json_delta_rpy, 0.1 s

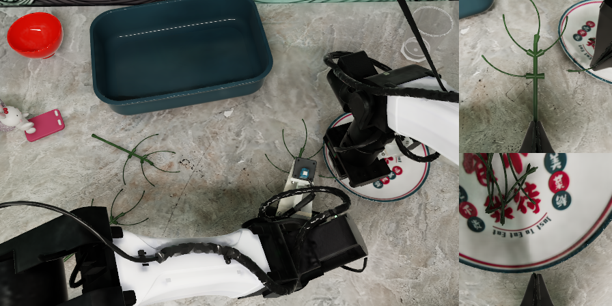R 302 -193 52, -1 3 -100, -94 -34 0, 2. L 242 -98 50, 71 -14 -69, -22 -98 -2, 4. Camera 6 -7 716, 45 2 -89, 1 -100 -1

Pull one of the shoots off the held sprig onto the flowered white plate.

{"right": {"position": {"x": 6.5, "y": -11.5, "z": -1.8}, "rotation": {"roll": -0.1, "pitch": 0.0, "yaw": 0.2}, "grip": 0.00}, "left": {"rotation": {"roll": -0.1, "pitch": 0.1, "yaw": -0.1}, "grip": 0.00}}
